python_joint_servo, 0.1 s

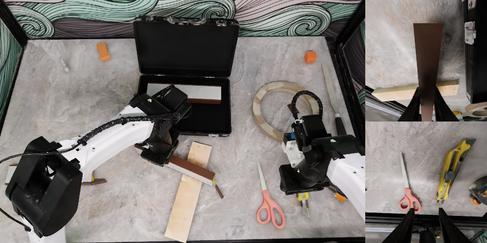R joints 7 76 48 -63 0 0, 194 -280 78, -1 -1 -100, 13 -99 1, 44. L joints -39 113 85 -60 6 -103, 278 52 65, -4 -10 -99, 90 -44 1, 22. Camera -1 7 840, 45 0 -89, 0 -100 0
right.servo_j([0.130, 1.333, 0.831, -1.096, 0.002, 0.002])
right.gripper.move(0.044)
left.servo_j([-0.682, 1.980, 1.478, -1.044, 0.110, -1.806])
left.gripper.move(0.022)

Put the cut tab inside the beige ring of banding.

right.servo_j([0.338, 1.148, 0.757, -0.993, -0.013, 0.158])
left.servo_j([-0.682, 1.986, 1.476, -1.044, 0.100, -1.807])
left.gripper.move(0.000)
